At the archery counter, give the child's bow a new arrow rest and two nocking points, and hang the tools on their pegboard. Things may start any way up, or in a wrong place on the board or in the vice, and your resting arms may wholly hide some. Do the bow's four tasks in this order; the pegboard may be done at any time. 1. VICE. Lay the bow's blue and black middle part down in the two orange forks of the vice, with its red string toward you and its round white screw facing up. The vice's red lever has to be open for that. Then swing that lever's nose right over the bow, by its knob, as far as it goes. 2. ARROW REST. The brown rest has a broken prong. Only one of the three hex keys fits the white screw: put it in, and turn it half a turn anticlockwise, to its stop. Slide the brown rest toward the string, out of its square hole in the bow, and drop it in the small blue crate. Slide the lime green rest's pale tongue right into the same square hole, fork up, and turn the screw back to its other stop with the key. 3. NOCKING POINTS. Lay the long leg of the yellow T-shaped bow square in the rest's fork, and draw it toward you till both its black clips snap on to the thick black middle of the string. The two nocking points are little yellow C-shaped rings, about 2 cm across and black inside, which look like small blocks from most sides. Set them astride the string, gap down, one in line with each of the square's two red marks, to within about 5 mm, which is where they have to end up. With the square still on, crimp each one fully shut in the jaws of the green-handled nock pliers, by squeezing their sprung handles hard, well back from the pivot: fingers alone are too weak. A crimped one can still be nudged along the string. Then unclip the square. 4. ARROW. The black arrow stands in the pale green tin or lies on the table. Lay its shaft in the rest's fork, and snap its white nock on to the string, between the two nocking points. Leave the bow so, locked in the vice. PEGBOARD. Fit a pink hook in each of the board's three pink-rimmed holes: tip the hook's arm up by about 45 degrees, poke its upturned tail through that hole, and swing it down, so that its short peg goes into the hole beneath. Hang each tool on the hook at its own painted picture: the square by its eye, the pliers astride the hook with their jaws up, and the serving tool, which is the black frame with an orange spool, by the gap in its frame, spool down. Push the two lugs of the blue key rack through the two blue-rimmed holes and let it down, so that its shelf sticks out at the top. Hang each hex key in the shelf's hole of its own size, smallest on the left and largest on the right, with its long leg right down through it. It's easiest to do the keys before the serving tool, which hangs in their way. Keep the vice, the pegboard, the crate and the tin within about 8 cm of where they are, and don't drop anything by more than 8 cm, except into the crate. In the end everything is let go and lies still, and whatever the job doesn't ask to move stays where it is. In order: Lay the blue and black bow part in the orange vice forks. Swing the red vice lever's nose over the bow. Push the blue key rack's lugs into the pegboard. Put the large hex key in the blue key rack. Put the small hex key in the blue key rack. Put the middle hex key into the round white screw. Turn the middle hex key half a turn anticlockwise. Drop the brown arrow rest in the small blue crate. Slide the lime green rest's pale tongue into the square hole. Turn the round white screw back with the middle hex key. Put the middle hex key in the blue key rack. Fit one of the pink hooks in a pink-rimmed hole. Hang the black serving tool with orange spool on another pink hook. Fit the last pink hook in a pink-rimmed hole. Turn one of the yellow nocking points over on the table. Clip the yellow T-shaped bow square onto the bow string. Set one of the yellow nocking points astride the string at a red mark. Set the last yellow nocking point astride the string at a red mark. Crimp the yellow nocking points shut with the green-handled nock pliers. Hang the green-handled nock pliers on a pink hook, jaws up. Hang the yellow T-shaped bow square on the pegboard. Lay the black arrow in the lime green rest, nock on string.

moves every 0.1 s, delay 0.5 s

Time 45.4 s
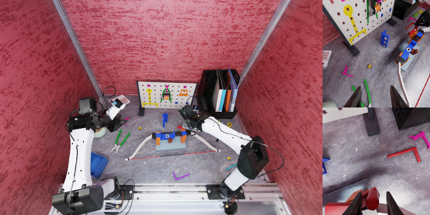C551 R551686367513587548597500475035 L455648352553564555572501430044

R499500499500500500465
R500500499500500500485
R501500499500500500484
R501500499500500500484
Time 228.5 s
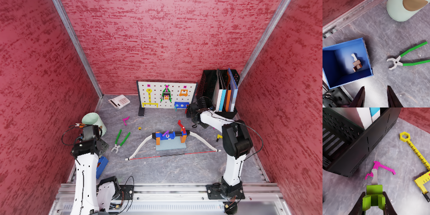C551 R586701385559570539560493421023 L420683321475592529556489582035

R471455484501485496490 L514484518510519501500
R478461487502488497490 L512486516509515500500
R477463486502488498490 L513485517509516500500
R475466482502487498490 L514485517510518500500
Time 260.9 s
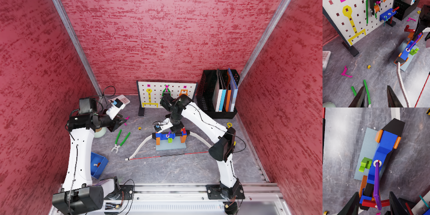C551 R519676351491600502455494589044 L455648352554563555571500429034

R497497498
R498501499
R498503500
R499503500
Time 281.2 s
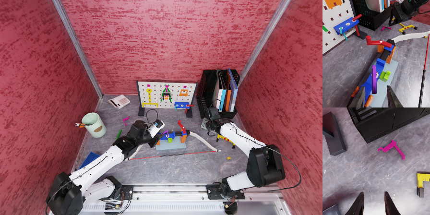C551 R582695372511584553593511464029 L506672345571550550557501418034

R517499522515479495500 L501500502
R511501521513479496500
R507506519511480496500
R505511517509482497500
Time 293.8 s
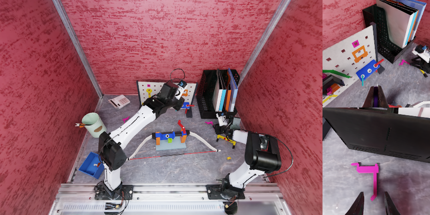C551 R604712382485571569598499521029 L534641386556549566575504434008

L506541524493489504493
L508537527494489503493
L506540525494489503493
L502543519493490504493
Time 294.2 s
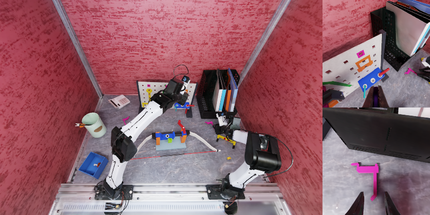C551 R604712382485571569598499521029 L539643397551549571581503441009

L499541512493492505493
L498538507493495504493
L498535504494496504493
L499535503494497504493
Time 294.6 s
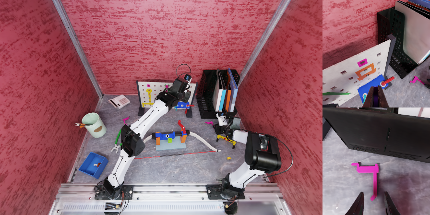C551 R604712382485571569598499521029 L542646405545548575585502448009

L499534503495497503493
L499528503496498502493
L499525502497498502493
L498516501
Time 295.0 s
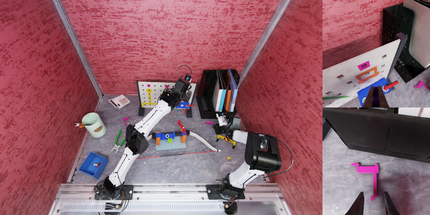C551 R604712382485571569598499521029 L543651408540549577588501453009

L498512501
L498509500
L497505499
L497500499
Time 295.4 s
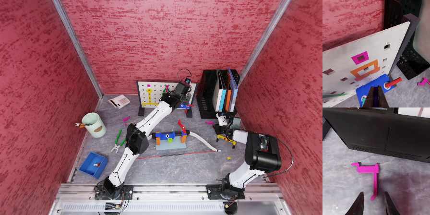C551 R604712382485571569598499521029 L543658409538553576589502454009

L496499499
L496498499
L496499498
L496501498
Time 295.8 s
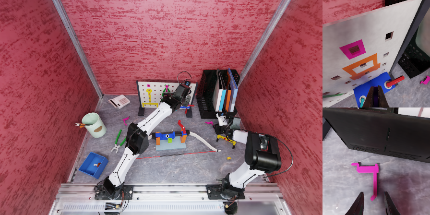C551 R604712382485571569598499521029 L543663409537555575589503454009

L496502498
L497501498
L498500499
hold
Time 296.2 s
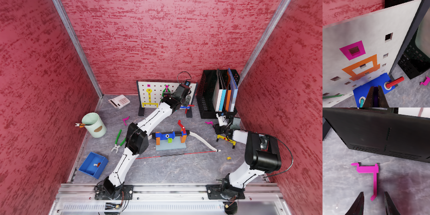C551 R604712382485571569598499521029 L544663409538553575589503454009

hold
L500502500
L500502500
hold
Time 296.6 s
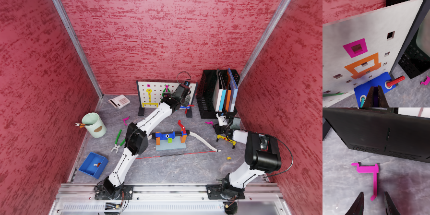C551 R604712382485571569598499521029 L543663409537554576589502455009

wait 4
L500502500500499499493
L500503500500498498493
L499503500501497497493
L500499500503497495493
L500494501504496494493
L500495501504496494493
L501495502504496494493
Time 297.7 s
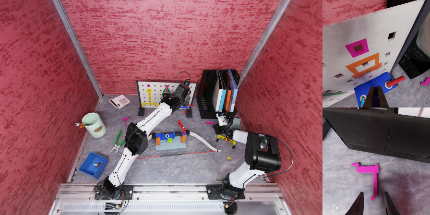C551 R604712382485571569598499521029 L542663409536554576589502455009

L501496502504496494493
L501495502503497496493
L502493502503498496493
L502491502503499497493
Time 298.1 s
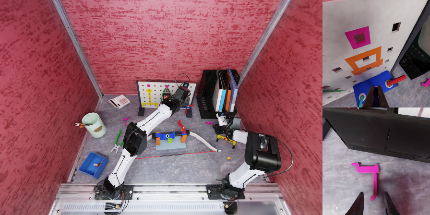C551 R604712382485571569598499521029 L542665408536553577591500458009

L502492502502500497493
L502491502502500497493
L502492502502500497493
L502492502502500498493
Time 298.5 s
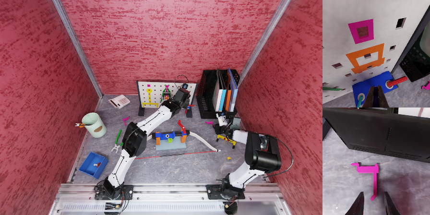C551 R604712382485571569598499521029 L542667408534551579592498461009

L502493501
L501494501
L501494501
L501494501
L501494501
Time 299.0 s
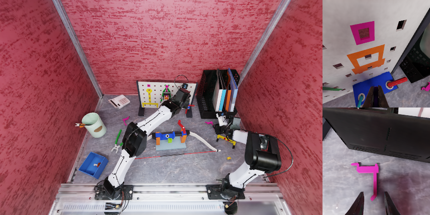C551 R604712382485571569598499521029 L542666408534550580592498462009

L501494501
L501495501
L501495501
L501495501
L501495500
L501496501
L501498500
L499506498
L498514497496500503493
L498516497496500504493
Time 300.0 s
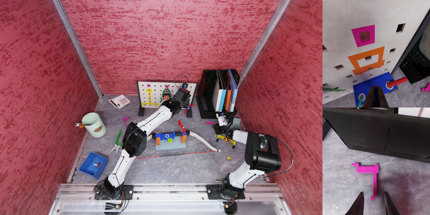C551 R604712382485571569598499521029 L542665409534549580593497462008

L498516497496500504493
L498515497497500503493
L499514498498499502493
L499511498500499501493
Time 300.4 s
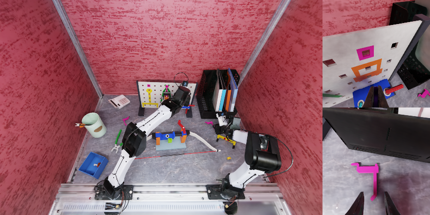C551 R604712382485571569598499521029 L543660410536544582592495462008

L500503500
L500496501503499499493
L500496502503499499493
L500496502503499499493
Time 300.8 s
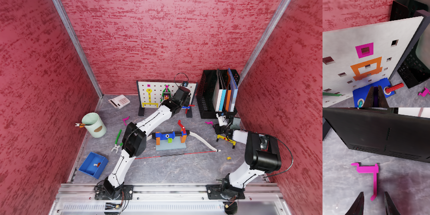C551 R604712382485571569598499521029 L543662409536546582592496462009

L500496502
L500496502
L500496501
L500497501
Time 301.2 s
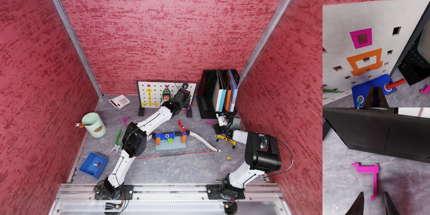C551 R604712382485571569598499521029 L543665408535547581592497462009

L500497500
hold
hold
hold
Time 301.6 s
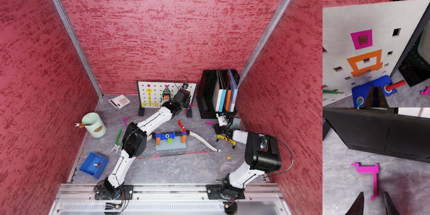C551 R604712382485571569598499521029 L543665409535546582593497463009

L500501500
L501503501
L501505501499500501493
L501506501
L501508501
L501509501
L501510501498500502493
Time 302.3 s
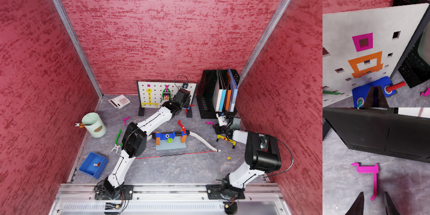C551 R604712382485571569598499521029 L543664409535545582593497463009

L501512501
L501513501498499502493
L501514501497499502493
L500514502497500502493
L500514502497500502493
L500515502497500502493
L500514502497500502493
L500514502497500502493
L500514502497500502493
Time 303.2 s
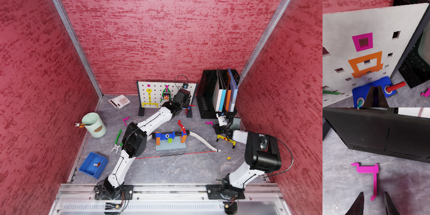C551 R604712382485571569598499521029 L543664409534544583593497463009

L500514502497500502493
L501513502
L501512502
L501510502
L501510501
L501509500
L501509500
L500509500
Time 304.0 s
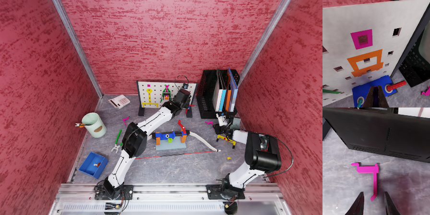C551 R604712382485571569598499521029 L543665409534545582593497463009

L500509499
L500509499
L500509499
L500508499
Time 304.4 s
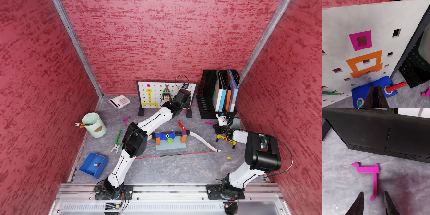C551 R604712382485571569598499521029 L543665409534545582593497463009

L500508499
L499508499
L499508499
L499508499
L499508499
L499508499
L499508499
L499507499
L499507499
L499507499
L499507499
L499507499
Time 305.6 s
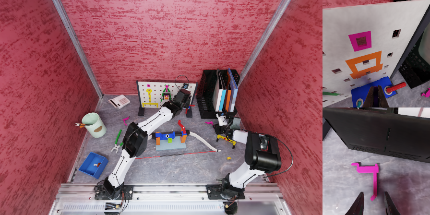C551 R604712382485571569598499521029 L543665409534545583593497463009

L499507499
L499507499
L499506499
L499506499
L499505499
L499505499
L499505499
L499505499
L499505499
L499505499
L500511499500499500493
L500517499
L499523499
L498528499499498501493
L498534499498498501493
L497540498497499502493
L497544497495499504493
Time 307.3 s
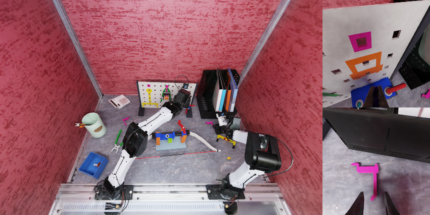C551 R604712382485571569598499521029 L543665410534543583593497464009

L497548496493499505493
L497550495492500507493
L496553495491500508493
L496555494490500509493
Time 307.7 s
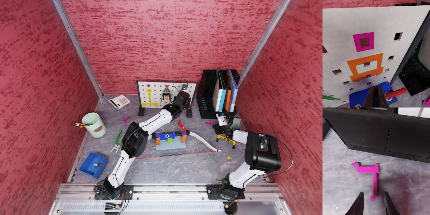C551 R604712382485571569598499521029 L544665411534536587594494465009

L496558494489500510493
L495559494488500510493
L496560494488501510493
L497562493487502510493
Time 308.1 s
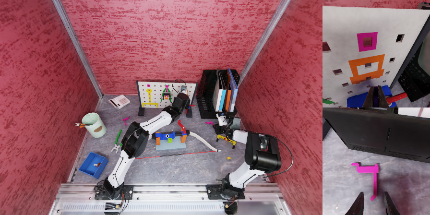C551 R604712382485571569598499521029 L544665411535530589594491466009

L498562493487502510493
L498562493486502511493
L498561493486502511493
L498561494486502511493
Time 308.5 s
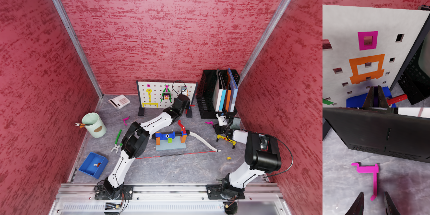C551 R604712382485571569598499521029 L544665411534527590594491468008

L498561494486502511493
L498561494486502511493
L498561494486502511493
L498562494486502511493
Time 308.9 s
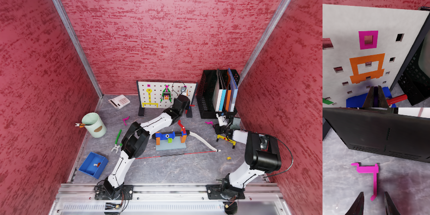C551 R604712382485571569598499521029 L544666411534526590594491468008

L498561494486502511493
L498561493486502511493
L498561493486502511493
L498562494486502511493
L498561494486502511493
L500500500500500500493
hold
L500502500
L500503500
L500503500
L500503500
L500503500
L500503500
L500503500
L500502500
L500501500
L500500500
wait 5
R491493503504493503500
R482487506508487505500
R474481509512481506500
R470477511514479507500
R468475511515477507500
R467474512515476508500
R467475512515476508500
R466476511515476508500
R466476509515476508500
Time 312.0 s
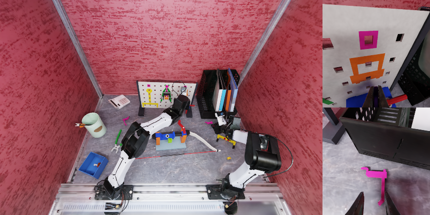C551 R600709384475566571595503531029 L544665411534526590594491468009

R466475508515475508500
R464475507515475508500
R464475506515475508500
R473483502511481506500
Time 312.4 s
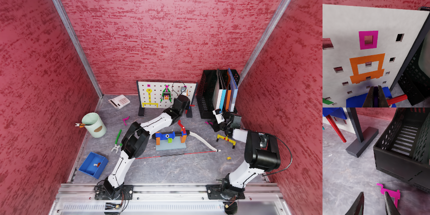C551 R592702387456553572587505550029 L544665411534526590594491468009

R483489499507488504500
R491495498504493502500
R494498498503495501500
R495500498502497500500
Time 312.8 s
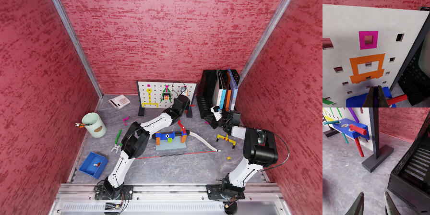C551 R583696391437540567574503567029 L544666411534526590594491468009

R496501499
R497501499
R497502499
R498502499
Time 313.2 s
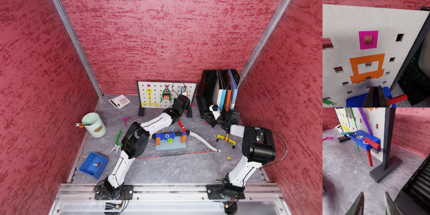C551 R579692392429533562566501575029 L544666411534526590594491468009

hold
hold
hold
hold
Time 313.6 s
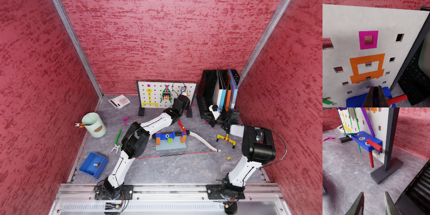C551 R578692391427531561565500576029 L544666411534526590594491468009

L500497499
L500494498
L500492497
L500490497
L498489497498501502493
L496488498496501504493
L496488498493502506493
L497489496492503508493
L496489496491504509493
L495489495491504509493
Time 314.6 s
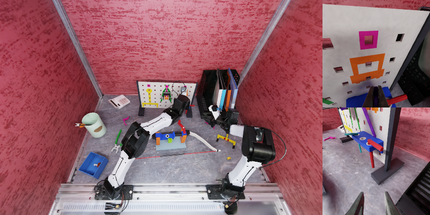C551 R578692391427531561564500577029 L544665411533527590594491468009

L495489495491505509493
L494490495491505509493
L493490495491505509493
L492489494491505510493
